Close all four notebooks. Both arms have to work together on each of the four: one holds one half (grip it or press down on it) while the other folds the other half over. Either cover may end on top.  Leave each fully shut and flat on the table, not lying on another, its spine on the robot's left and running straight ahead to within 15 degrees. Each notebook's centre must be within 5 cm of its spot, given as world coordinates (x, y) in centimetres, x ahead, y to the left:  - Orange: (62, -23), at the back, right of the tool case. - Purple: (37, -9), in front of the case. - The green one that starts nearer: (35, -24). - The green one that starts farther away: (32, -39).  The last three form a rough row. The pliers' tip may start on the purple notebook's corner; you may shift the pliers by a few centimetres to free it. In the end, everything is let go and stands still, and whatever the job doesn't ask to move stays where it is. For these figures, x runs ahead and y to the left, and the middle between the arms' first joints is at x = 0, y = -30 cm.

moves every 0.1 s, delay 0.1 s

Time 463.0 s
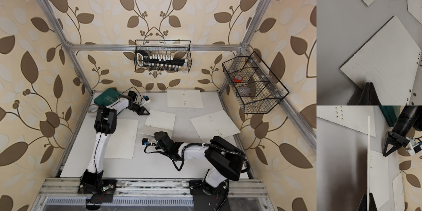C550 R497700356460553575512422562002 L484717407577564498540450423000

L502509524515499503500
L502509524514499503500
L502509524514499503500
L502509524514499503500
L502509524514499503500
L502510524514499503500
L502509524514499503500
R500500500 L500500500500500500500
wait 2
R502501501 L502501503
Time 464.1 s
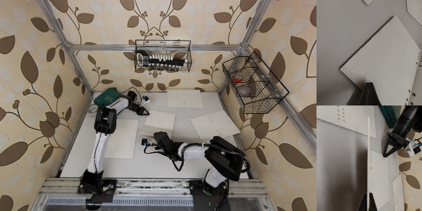C550 R496700355459553574511422562002 L483717407577563497540449424000

R504501503 L504500505504500501500
R504501503500502500540 L503498505504500501500
R504501503500501500540 L503495505504500500500
R512498506502506499527 L502488505504500500500
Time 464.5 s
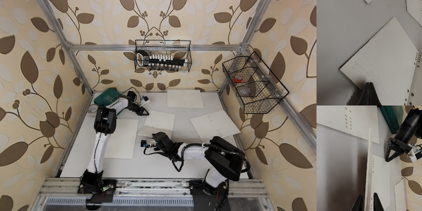C550 R492700352452554569507424565028 L483717407577563497540448425000

R524495514504513497500 L501482505504500500500
R528489511505515496500 L500475505504500500500
R531485509505515496500 L498468505505500500500
R533482504505515496500 L498462507506501500500
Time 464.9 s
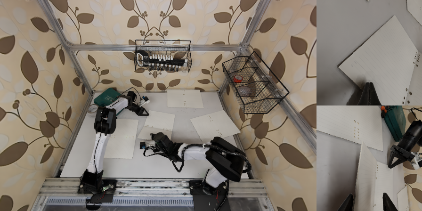C550 R490699350448554565505425566043 L483717405576564495541446426000

R535484502504516495500 L500455509508501498500
R536492503503516494500 L503454512510501497500
R537499506502517492500 L507453517513501494500
R538504509502518492500 L509451520515501492500
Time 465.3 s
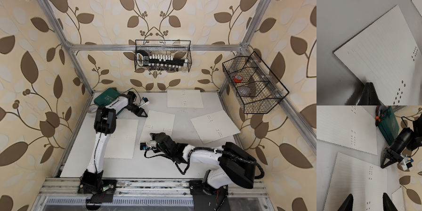C550 R491691346444551565506424565043 L480717402571569490545444430000

R537505509502518492500 L510449524517502491500
R535504511503518493500 L512448526519502490500
R535503511503518493500 L512448527519502489500
R535503511504518493500 L512452526519501489500
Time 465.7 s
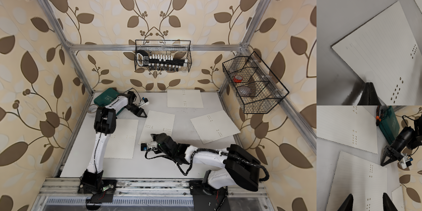C550 R492690344445553565506425566043 L479717401570570488546443431000

R534504512504518493500 L512451526519501489500
R533505514504518493500 L512451526519501489500
R533507516503518493500 L512452525518501490500
R532508516503517493500 L511455522516501490500
